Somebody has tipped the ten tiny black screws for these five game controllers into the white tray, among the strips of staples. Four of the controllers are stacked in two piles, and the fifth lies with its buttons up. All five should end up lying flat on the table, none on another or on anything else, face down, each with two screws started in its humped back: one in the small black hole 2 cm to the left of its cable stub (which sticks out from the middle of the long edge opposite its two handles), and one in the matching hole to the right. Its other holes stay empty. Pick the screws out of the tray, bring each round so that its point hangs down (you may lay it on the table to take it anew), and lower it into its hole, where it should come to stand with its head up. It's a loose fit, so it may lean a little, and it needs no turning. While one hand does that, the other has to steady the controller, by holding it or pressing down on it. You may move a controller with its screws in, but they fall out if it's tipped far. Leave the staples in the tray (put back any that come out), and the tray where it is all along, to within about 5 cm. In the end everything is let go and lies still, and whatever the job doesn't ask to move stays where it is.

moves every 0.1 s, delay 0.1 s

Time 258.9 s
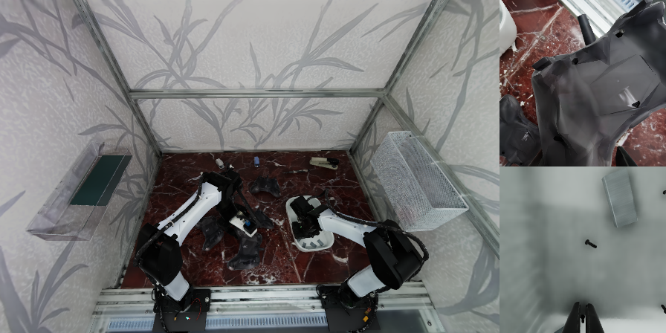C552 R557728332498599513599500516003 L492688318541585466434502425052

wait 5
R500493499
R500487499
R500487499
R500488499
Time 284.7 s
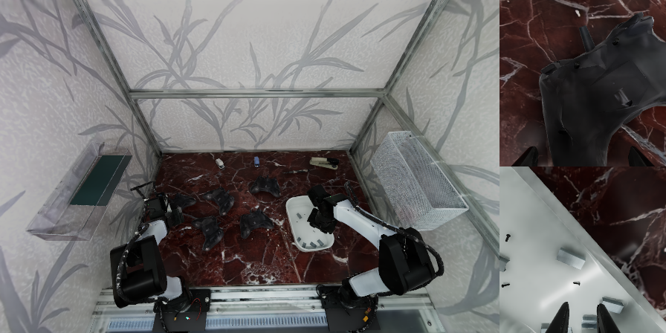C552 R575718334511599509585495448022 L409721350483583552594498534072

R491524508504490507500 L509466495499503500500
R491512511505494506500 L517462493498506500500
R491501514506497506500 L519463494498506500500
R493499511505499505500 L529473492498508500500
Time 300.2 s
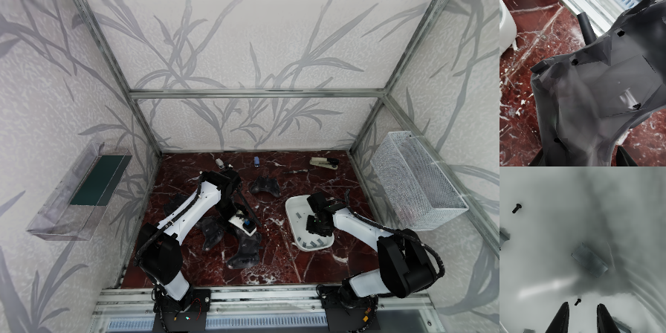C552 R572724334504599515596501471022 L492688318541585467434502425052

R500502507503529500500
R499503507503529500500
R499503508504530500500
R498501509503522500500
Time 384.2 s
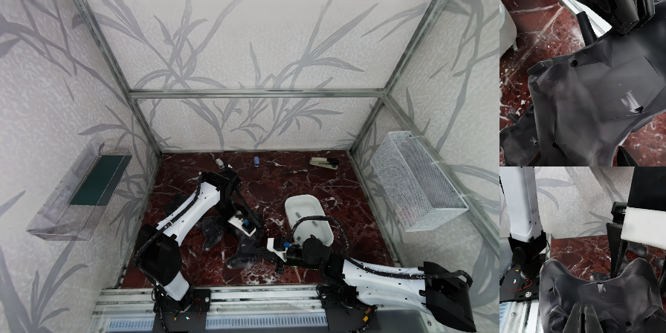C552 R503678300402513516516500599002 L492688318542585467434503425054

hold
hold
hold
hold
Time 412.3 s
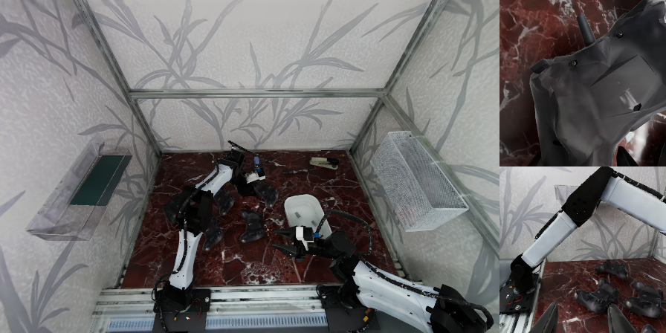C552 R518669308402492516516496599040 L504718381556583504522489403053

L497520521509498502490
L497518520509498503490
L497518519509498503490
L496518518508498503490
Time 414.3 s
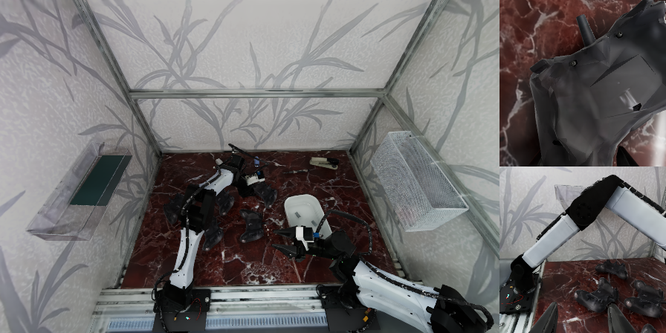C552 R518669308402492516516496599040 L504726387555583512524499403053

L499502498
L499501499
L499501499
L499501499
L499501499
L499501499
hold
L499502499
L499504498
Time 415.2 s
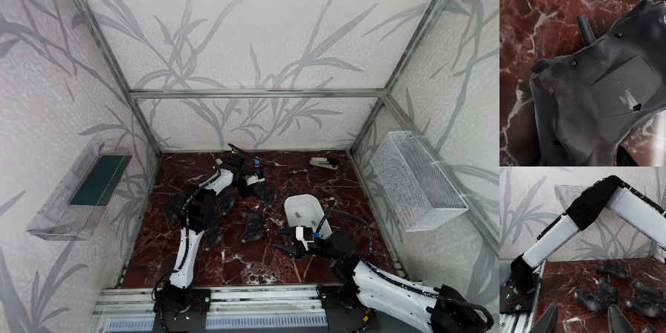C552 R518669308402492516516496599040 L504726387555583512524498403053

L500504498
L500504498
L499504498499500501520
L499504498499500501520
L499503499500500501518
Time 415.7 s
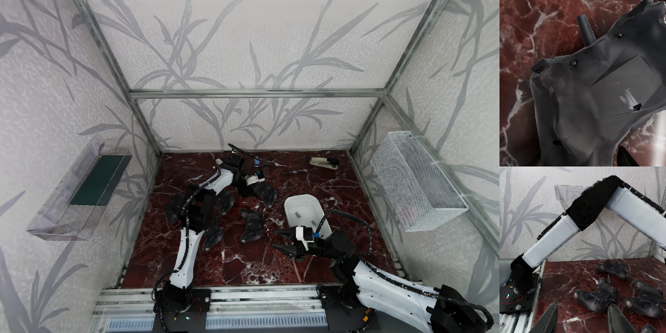C552 R518669308402492516516496599040 L503727387555583512524498403062

L501499500
L501498500
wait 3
L501485500
L501472500
L500460500
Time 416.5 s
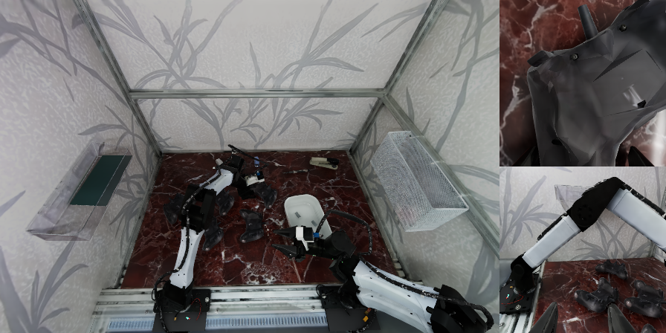C552 R518669308402492516516496599040 L503728387554583511524497403071

L500447501
L497436502502500498500
L493430502503500497500
L489427500503500497500
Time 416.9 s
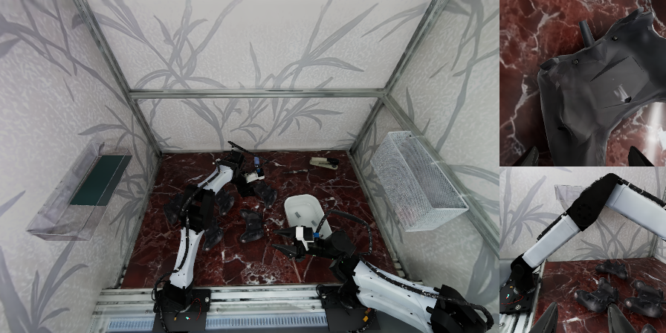C552 R518669308402492516516496599040 L502721387552585510525496403072

L485429499503501497500
L488445498502501497500
L494460496502502497500
L499472493501502497500
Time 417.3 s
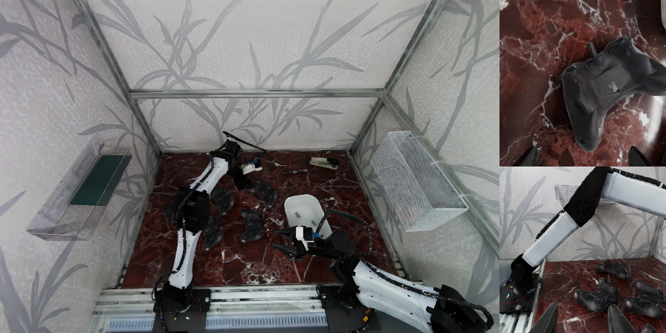C552 R518669308402492516516496599040 L498707388552585512526497404072

L502476495502502497500
L503475498503502496500
L504475499504502496500
L504475500504502496500
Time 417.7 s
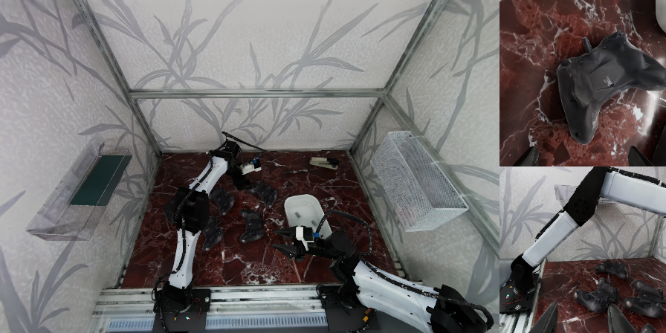C552 R518669308402492516516496599040 L497707387551585510526495404072

L504478501504501496500
L504486501502501497500
L502497500
L501504500
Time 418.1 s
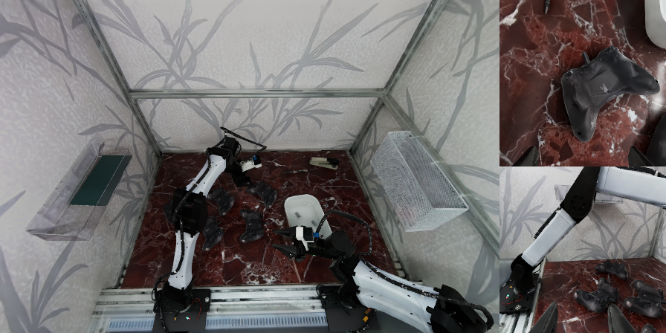C552 R518669308402492516517496599040 L498699387554583513525499403072

L500507499
L500508499
L500507500
L499508500
L499507500
L500507500
L500507500
L499507500
L500507500
L500507500
L500506500
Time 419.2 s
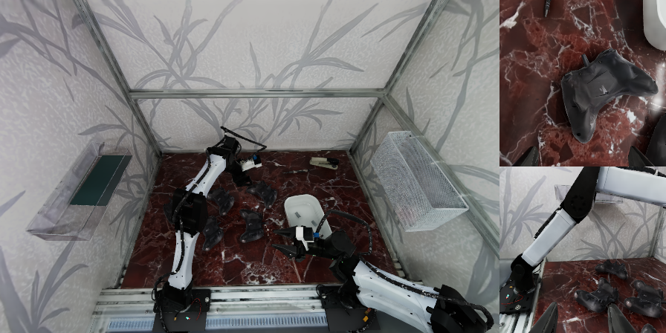C552 R518669308402492516517496599040 L499699387555583512524499403072

L499504500
hold
hold
hold
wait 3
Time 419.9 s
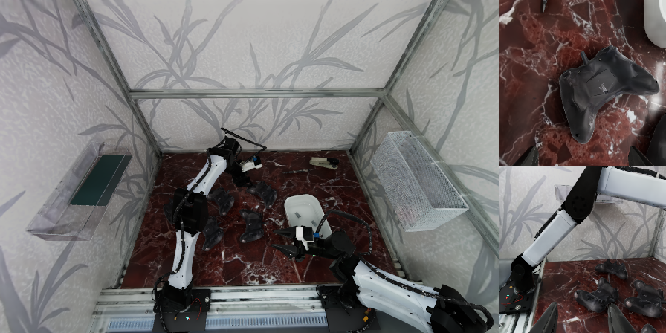C552 R518669308402492516517496599040 L498701387554583511524497403072

done
